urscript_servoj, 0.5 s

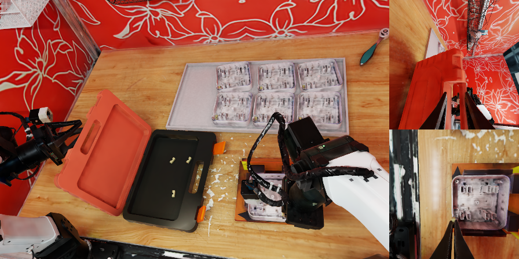R joints 28 66 34 -51 -18 -64, 139 -175 60, -3 33 -94, 100 3 -2, 5. L joints 44 70 36 -44 82 -3, 250 309 195, 70 -71 -13, -1 -19 98, 32. Camera -92 -191 705, 53 32 -79, 19 -95 -26
servoj([0.4827, 1.1448, 0.6020, -0.8971, -0.3084, -1.1155]) # right
rq_move(241) # right
servoj([0.7658, 1.2169, 0.6274, -0.7715, 1.4320, -0.0607]) # left
rq_move(168) # left

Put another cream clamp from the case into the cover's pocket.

servoj([0.4815, 1.1554, 0.6021, -0.8830, -0.3066, -1.1135]) # right
rq_move(255) # right
rq_move(167) # left
